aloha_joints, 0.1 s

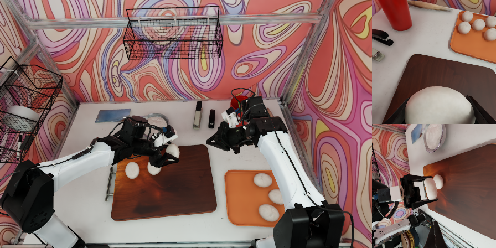R joints 8 85 80 -57 -45 28, 316 -140 248, 23 75 -62, -3 -63 -77, 0. L joints -32 97 66 -14 33 25, 328 -6 152, 22 -78 -59, -95 -31 6, 68. Camera -100 -99 854, 63 5 -78, 4 -100 -4
[-0.560, 1.686, 1.144, -0.238, 0.580, 0.437, 0.69, 0.142, 1.485, 1.397, -1.001, -0.788, 0.480, 0.00]

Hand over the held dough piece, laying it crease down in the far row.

[-0.591, 1.790, 1.294, -0.480, 0.453, 0.539, 0.27, 0.145, 1.579, 1.489, -1.220, -0.572, 0.328, 0.00]
